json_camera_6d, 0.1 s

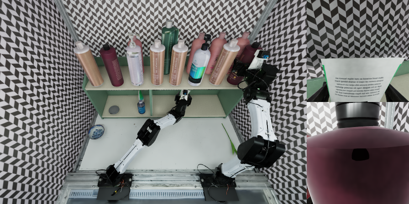R 498 -224 683, 9 -84 53, 100 7 -6, 93. L 240 -61 990, 26 -75 61, 97 20 -17, 77. Camera 899, -1 -63 -78
{"right": {"position": [0.498, -0.224, 0.683], "rotation": [-0.017, -0.532, -0.847, 0.996, 0.069, -0.063], "gripper": 0.093}, "left": {"position": [0.240, -0.061, 0.990], "rotation": [-0.009, -0.634, -0.773, 0.965, 0.196, -0.172], "gripper": 0.077}}

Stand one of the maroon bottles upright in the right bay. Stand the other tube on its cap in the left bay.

{"right": {"position": [0.498, -0.224, 0.683], "rotation": [-0.016, -0.538, -0.843, 0.996, 0.065, -0.061], "gripper": 0.054}, "left": {"position": [0.240, -0.061, 0.990], "rotation": [-0.009, -0.634, -0.774, 0.965, 0.196, -0.172], "gripper": 0.037}}
